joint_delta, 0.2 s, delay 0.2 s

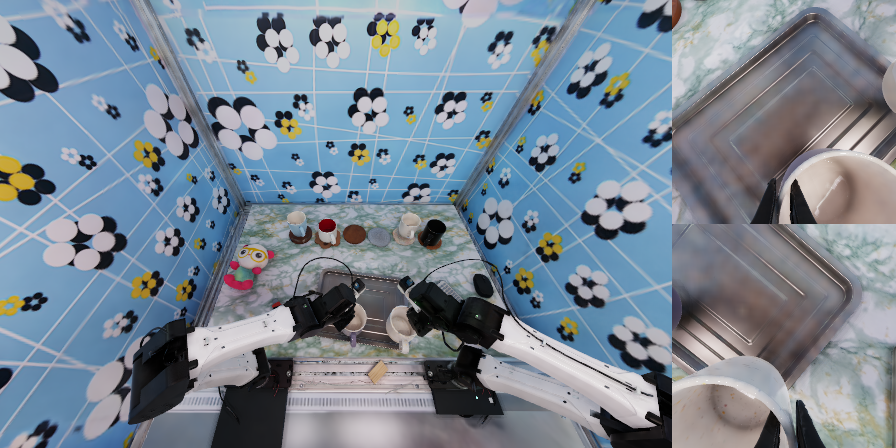R joints 51 52 40 -56 10 18, 148 -166 124, 35 18 -92, 51 -86 3, 10. L joints -61 72 39 -21 -9 -8, 175 35 110, 41 -44 -80, -76 -65 -3, 11. Camera -46 67 798, 64 1 -77, 0 -100 -1

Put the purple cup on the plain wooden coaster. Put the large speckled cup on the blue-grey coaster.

R499492526497501503490 L499480520505499494489
